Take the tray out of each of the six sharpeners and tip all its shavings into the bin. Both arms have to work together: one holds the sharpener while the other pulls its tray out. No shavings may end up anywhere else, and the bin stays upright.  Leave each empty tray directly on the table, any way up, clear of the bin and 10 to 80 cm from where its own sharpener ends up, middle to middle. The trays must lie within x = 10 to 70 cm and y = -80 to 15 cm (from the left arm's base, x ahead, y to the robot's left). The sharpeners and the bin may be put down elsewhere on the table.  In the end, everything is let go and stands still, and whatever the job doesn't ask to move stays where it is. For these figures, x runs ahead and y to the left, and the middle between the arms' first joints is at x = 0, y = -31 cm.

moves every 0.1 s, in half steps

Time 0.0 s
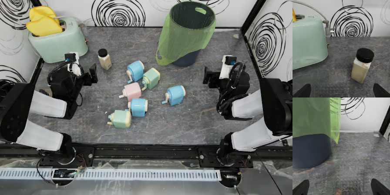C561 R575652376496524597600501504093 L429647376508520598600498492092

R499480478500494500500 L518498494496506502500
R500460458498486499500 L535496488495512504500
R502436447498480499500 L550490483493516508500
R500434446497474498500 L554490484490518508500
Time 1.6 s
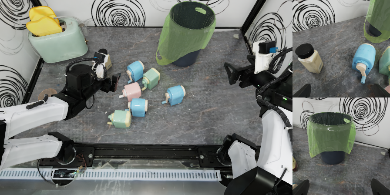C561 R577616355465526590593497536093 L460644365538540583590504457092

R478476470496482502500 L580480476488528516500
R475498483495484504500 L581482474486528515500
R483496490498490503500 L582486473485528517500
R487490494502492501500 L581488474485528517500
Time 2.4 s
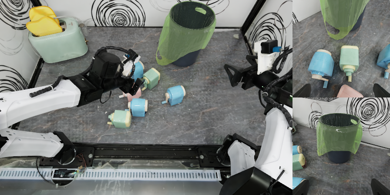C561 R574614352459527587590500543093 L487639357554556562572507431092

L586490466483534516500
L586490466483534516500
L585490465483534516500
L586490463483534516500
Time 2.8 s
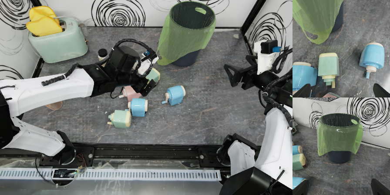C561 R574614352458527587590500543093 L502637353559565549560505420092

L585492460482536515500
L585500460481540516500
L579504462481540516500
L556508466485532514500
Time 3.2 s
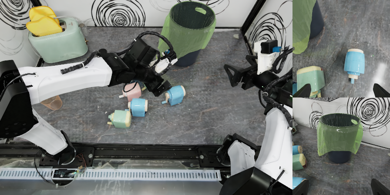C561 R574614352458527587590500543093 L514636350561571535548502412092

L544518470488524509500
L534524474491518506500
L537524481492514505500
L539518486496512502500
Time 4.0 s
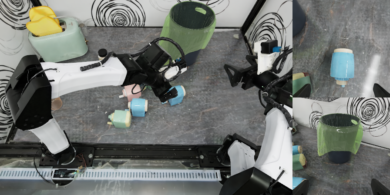C561 R574614352458527587590500543093 L521644345559577523539498408092

L523506500502506497500
L522508502502506497500
L521508501502506497500
L519504500502506497500
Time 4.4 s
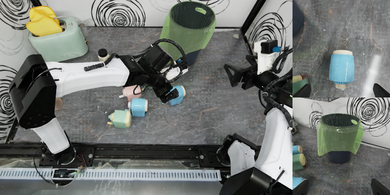C561 R574614352458527587590500543093 L522645345559577523538498408092

L515502498502506497500
L514502497502506497500
L513502498502504497500
L511502497
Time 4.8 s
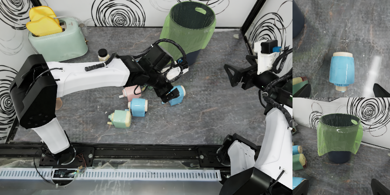C561 R574614352458527587590500543093 L523645346560576524538499408092

L509504496
L508506495
L505506496
L502504497
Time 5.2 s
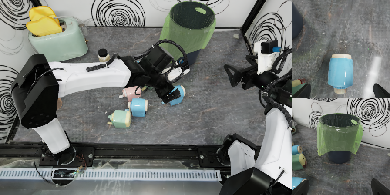C561 R574614352459527587590500543093 L524645345561576523537499407092

hold
hold
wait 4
L506520506500504500500
L511542513500506500500
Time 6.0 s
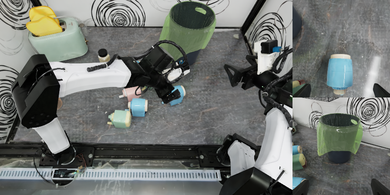C561 R574614352459527587590500543093 L525647345561576522535499407092

L514562515
L515566514
L515550514
L514520515
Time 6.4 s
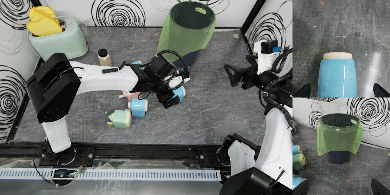C561 R574614352459527587590500543093 L527658345560578519533498406092

L512512514503500495500
L511512513
L507518511
L506522509
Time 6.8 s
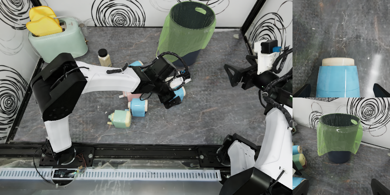C561 R574614352459527587590500543093 L528660346561577520533498405092

L505520508
L505516508
L504518509
L504516509
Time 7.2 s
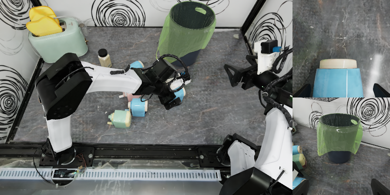C561 R574614352459527587590500543093 L529663347561577520533498405092

L502512508
L501506505
L500502504
L500502504
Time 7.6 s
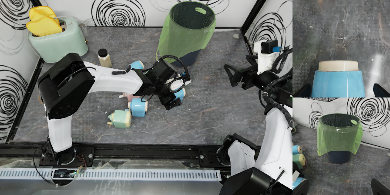C561 R574614352459527587590500543093 L530664347562576520533499405092

L497502505500498500460
L497502505500498500460
L498502503500498500466
L498502503500498500484
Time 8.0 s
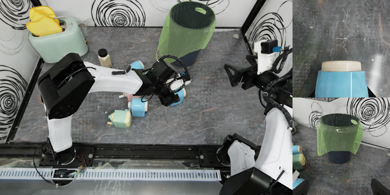C561 R574614352459527587590500543093 L530664347562576520533499405057

L498502503500498500484
L498502503500498500484
hold
hold
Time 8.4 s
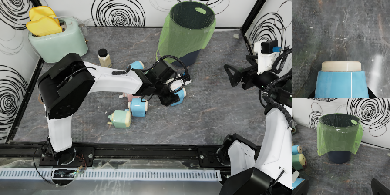C561 R574614352459527587590500543093 L530664347562576520533499405057

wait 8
R483502501500492500500 L499476502502500492490
R467502504500486500500 L499448502505500484490
R451504503500480500500 L496420502507500476490
R444506504500478500500 L495390501511500470490
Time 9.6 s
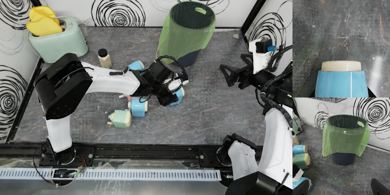C561 R570614352453527584587499549093 L528664347563575521534498406057

R449508504499480502500 L502368504513502463490
R445512506497478501500 L498354511514516462490
R439516508496476502500 L487350518512528465490
R451520508493480503500 L485376514510528471490
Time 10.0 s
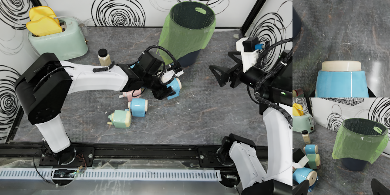C561 R559613352442526577579497561093 L524653350570568522533496406057

R455518505493482503500 L473388507510536480490
R455518505493484503500 L470390496509544482490
R450516505495482504500 L468384495509548482490
R449516507496480502500 L460372501511550481490
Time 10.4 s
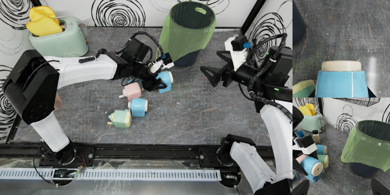C561 R551614353433527569571497570093 L515647354573567512522493403057

R451516508496480502500 L457368497511552481490
R449518507495482501500 L457374490511554481490
R447514506496480502500 L451380484509554482490
R447510506496480502500 L447390480507554485490
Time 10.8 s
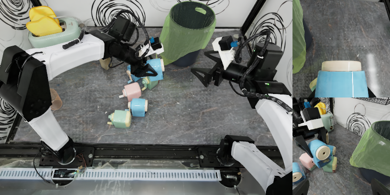C561 R541617354424528558561499580093 L505633360577563500504496400057

R450506505499480502500 L449402476503554488490
R440504506499476502500 L448416473498552487490
R429500509500474500500 L447426468496552488490
R422500509502470501500 L464440459493540489490
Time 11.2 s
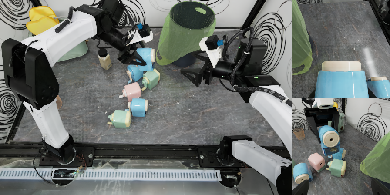C561 R530618354416529546548500588093 L495624365576563488485498401057

R425500508502470501500 L484448453494530487490
R449500507502480501500 L502456447494522487490
R455498505502482501500 L509456459497516486490
R460496501503482502500 L512454468498512485490
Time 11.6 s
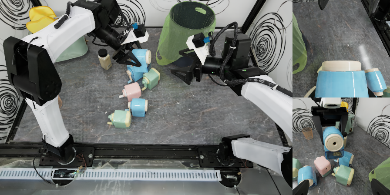C561 R521619355411529536538500592093 L492624362575564481479496402057

R457498502501480503500 L514454473500510484490
R462502501501482503500 L515456479499508486490
R472500497502484501500 L512464484500506488490
R475500494502486501500 L507472488501504491490
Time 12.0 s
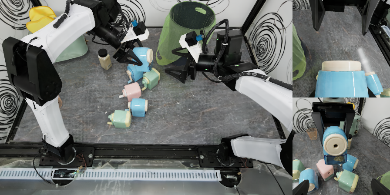C561 R516619356409528530532501595093 L494620360577559478475496403057

R477498495502486501500 L502484492
R475502494499486502500 L500492496
R475504494499488502500 L499494497
R475504494499488502500 L498496499
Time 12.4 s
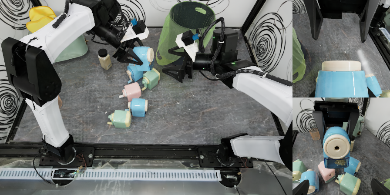C561 R513619356408528526528500596093 L494618359578558477474497403057

R480504495500488500500
R488502497499492502500
R492502498499494502500 L500506500
R494504494499494502500 L500506500
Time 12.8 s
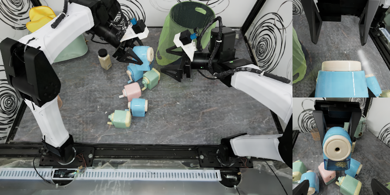C561 R512619356407528525526499597093 L494618359578558478474498403057

R494504494497494501500 L498506499
R494506494497494501500 L498506499
R494506494 L498506499
R496504495 L498504499
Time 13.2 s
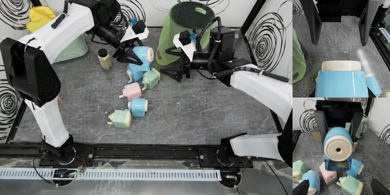C561 R511619356407528523524500597093 L494618359578558478474497403057

L499504502
hold
hold
hold
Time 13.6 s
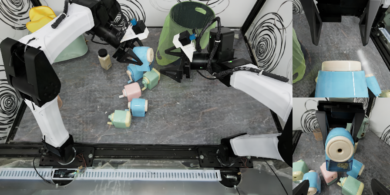C561 R511619355406527522523500597093 L494618359578558477474497403057

R486510503499500502475
R474518505496498502475
R467522508496498502486
R480518509
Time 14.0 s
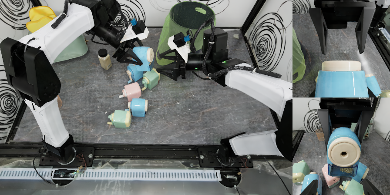C561 R507621355405527518519501598068 L494618359578558477474497403057

R486512512499506502500
R486510512499508502500
R484514511497508501500
R487516511496508500500
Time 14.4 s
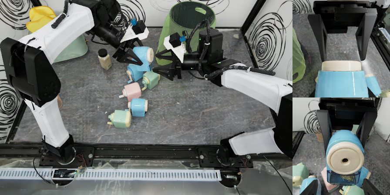C561 R503622356405526518519501598068 L494618359578558477474497403057

R488516512496508500500
R488516512496508500500
R490516513497508501500
R495512511498508499500
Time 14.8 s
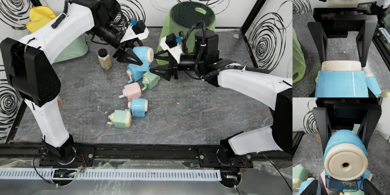C561 R501623356405526518519501598068 L494618359578558477474497403057

R501510510498508499500
R503508507498508499500
R503508507497506501500
R503508507497506501500
